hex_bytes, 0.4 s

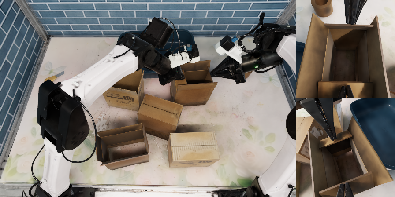R 219 538 391, -82 57 6, 21 19 96, 0. L 105 551 387, 69 72 6, 12 -3 -99, 0. Camera 715, -2 88 48, 100 2 0

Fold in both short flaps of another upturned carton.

7DC7FD8798467D6848FFF7E980C8647FC7F67FEFFF
